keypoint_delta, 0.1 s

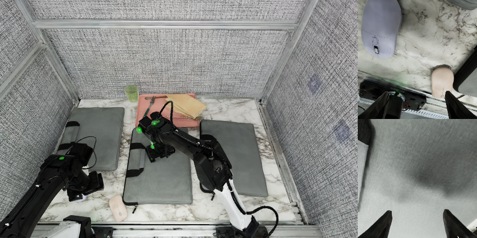R -82 818 431, -4 100 4, 89 2 45, 68. L -344 783 258, 1 100 -1, 91 0 41, 75. Camera 887, 0 78 63, 100 0 0

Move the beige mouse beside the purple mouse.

R501494499501499506493500502 L530498485497500514504500483
